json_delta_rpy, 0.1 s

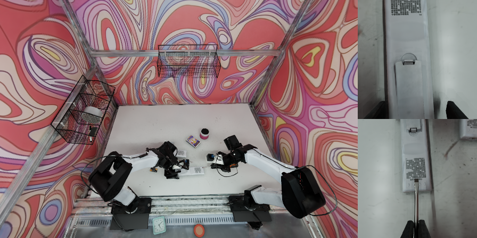R 179 -137 70, 0 60 -80, 100 -2 -1, 4. L 168 66 27, -6 -48 -88, -100 1 7, 63. Camera -141 57 891, 64 -1 -77, -2 -100 -1

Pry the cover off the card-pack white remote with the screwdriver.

{"right": {"grip": 0.00}, "left": {"position": {"x": -0.3, "y": -1.9, "z": 0.0}, "rotation": {"roll": 1.2, "pitch": 0.0, "yaw": 0.0}, "grip": 0.72}}
